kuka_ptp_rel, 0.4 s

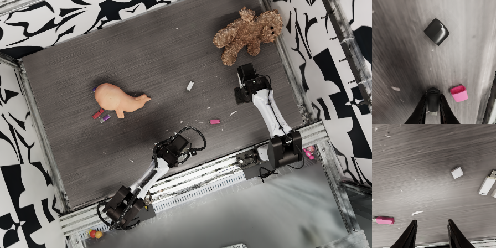R joints -3 89 63 -64 0 7, 260 -316 82, 0 1 -100, -17 -99 0, 41. L joints -59 98 55 -46 -1 41, 135 68 14, -1 2 -100, -98 19 1, 17. Camera 172 -28 1389, 5 -1 -100, -34 -94 0

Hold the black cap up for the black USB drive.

R: PTP_REL {A1 4.98, A2 0.20, A3 2.75, A4 -2.60, A5 0.02, A6 2.94}
R: GRIP(41.0)
L: PTP_REL {A1 5.69, A2 -4.49, A3 2.39, A4 4.50, A5 7.78, A6 -5.78}
L: GRIP(10.3)
